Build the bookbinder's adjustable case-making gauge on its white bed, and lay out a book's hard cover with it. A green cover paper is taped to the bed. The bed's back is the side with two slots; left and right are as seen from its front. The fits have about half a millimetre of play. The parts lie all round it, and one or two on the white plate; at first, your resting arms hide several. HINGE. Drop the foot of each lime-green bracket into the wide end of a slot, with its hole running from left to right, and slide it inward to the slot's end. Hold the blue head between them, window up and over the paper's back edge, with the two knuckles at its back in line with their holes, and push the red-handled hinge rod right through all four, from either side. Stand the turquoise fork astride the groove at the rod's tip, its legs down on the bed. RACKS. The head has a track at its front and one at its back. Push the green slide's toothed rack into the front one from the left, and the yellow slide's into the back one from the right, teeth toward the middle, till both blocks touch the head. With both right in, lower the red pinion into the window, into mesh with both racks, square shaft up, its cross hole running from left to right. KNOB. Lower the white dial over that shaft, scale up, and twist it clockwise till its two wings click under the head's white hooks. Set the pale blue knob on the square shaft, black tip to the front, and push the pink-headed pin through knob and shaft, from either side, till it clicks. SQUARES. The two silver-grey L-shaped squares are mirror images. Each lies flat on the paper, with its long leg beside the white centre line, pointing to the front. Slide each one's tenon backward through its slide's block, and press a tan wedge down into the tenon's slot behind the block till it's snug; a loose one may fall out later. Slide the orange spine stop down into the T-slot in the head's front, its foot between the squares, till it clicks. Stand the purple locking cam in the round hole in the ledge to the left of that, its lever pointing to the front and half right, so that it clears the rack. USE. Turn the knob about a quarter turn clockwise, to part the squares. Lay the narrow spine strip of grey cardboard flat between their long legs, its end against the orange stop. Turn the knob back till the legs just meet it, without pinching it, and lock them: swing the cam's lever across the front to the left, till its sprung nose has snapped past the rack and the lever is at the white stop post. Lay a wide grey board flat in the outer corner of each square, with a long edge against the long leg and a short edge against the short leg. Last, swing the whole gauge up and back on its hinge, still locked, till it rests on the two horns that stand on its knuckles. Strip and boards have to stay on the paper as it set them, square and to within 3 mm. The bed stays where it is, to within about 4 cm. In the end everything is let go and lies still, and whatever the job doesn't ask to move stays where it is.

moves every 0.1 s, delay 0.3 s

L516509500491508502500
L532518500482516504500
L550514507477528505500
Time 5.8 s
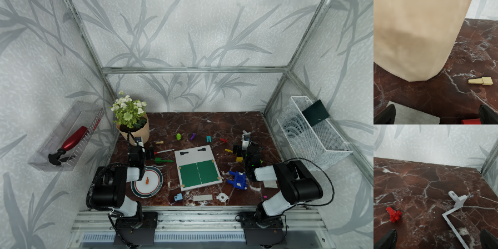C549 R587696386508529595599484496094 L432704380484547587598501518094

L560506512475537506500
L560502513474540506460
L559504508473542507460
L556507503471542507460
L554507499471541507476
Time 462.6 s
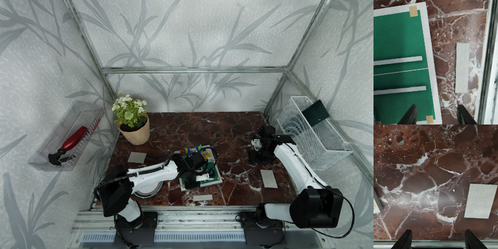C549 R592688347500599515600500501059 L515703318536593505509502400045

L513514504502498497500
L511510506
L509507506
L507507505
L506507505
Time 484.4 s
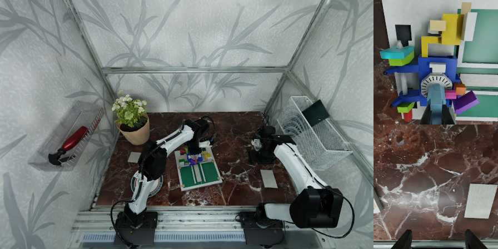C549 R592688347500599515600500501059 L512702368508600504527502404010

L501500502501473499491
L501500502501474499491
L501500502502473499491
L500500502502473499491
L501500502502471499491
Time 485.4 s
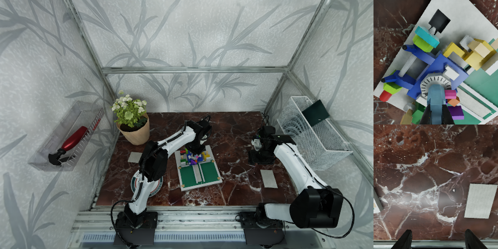C549 R592688347500599515600500501059 L512702368503600507579502439010

L502501501501497499491
L502501501
L502501501
L502500501
L502501501
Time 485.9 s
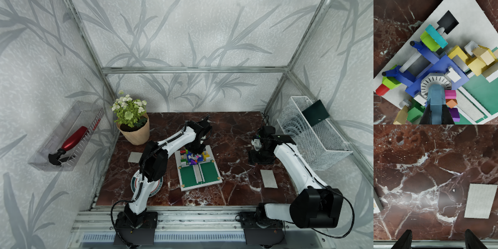C549 R592688347500599515600500501059 L512702368503600508586502449010

L502501501
hold
hold
hold
hold
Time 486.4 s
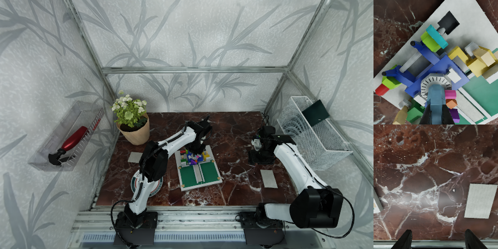C549 R592688347500599515600500501059 L513702368503600508586502449010

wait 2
L501500501501495500491
L501500501501489499491
L502500501501488499491
L502500501501490499491
L502500501501494499491
L502500501500496499491
L502500502
L502500502
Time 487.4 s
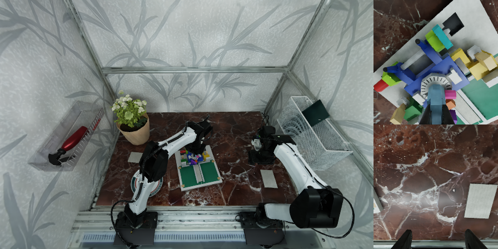C549 R592688347500599515600500502059 L513702368502600509590503457010

L502500501
L502500501
L502500501
hold
hold
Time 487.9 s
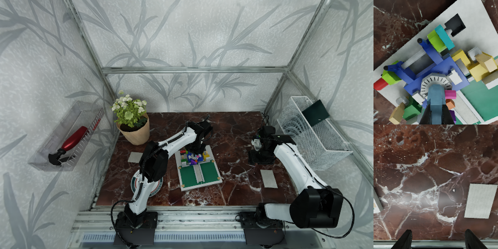C549 R592688347500599515600500502059 L513702368502600510591503459010

L501500501500500500514
L501500501500500500511
L501500501500500500510
L496499497
L493497496
L493498496
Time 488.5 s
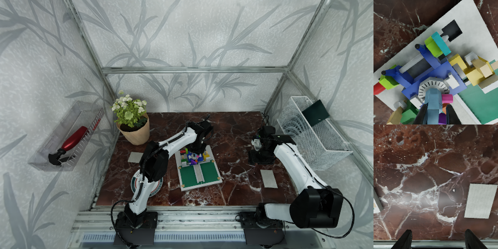C549 R592688347500599515600500502059 L514703369504599511591501460021

L493498496
L494498496
L496498498
L497498499
L498498500
